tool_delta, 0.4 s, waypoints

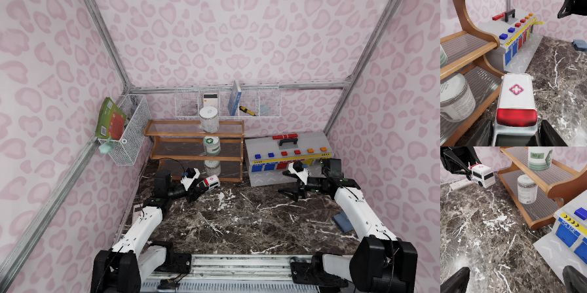R 232 683 404, -84 40 36, 42 6 91, 88. L -109 708 416, 84 31 44, 47 -4 -88, 44. Camera 898, -4 74 67, 100 5 0

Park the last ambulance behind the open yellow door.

R509423570532512485501 L523567556461504518456
